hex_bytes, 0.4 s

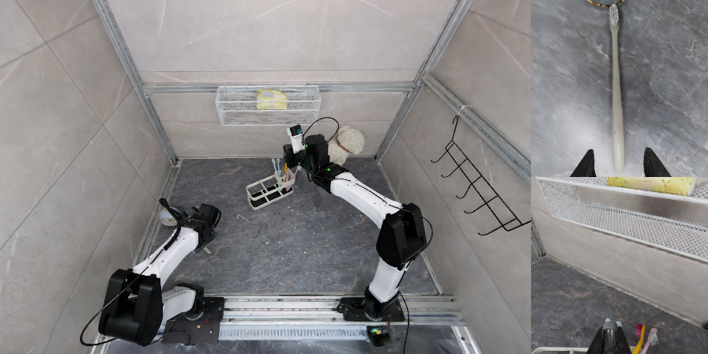R 79 565 630, -48 27 83, 87 -1 50, 9. L -263 807 361, -31 91 29, 68 0 74, 33. Camera 877, 0 76 65, 100 1 0

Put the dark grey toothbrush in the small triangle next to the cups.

7637FB837800800800FFF7D57FA887807803800A58
